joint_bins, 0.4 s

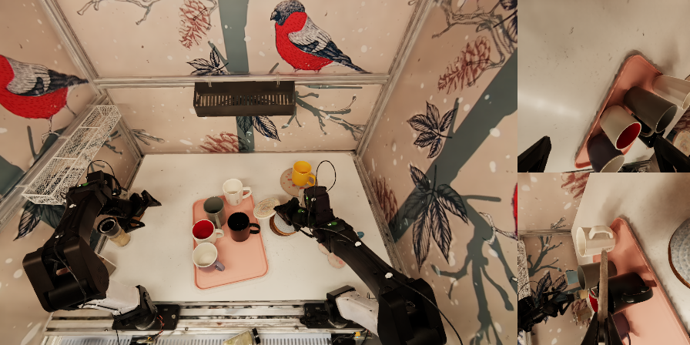R joints 18 64 37 -6 -28 68, 297 -124 173, 54 68 -50, -28 -42 -86, 6. L joints 22 85 68 -65 31 -21, 293 328 155, 29 -42 -86, 57 -65 51, 92. Camera -127 -65 877, 65 1 -76, -1 -100 -1

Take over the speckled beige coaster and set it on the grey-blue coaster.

112 124 111 138 129 132 6 128 128 128 128 128 128 255
